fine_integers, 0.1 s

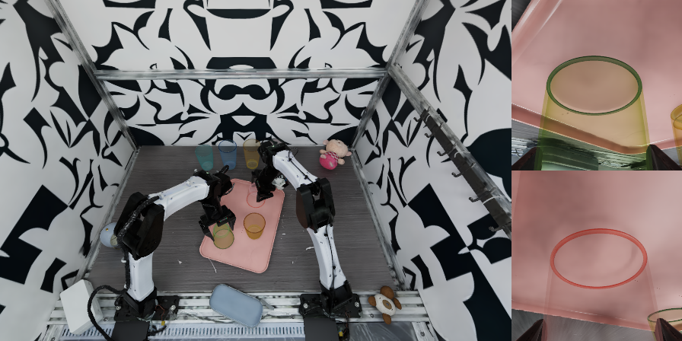R 412 -63 74, -11 39 -91, -96 -26 0, 73. L 237 70 68, -36 -20 -91, 50 -86 -1, 73. Camera -121 -47 902, 62 -1 -79, -1 -100 1
41197,-6276,7354,-22674,17293,4808,7250,23713,7040,6779,28719,7776,-6232,7343

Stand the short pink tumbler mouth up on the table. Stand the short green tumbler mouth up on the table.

41483,-6814,12802,-22727,16672,4122,3291,25792,7453,12473,28471,7058,-4796,3240
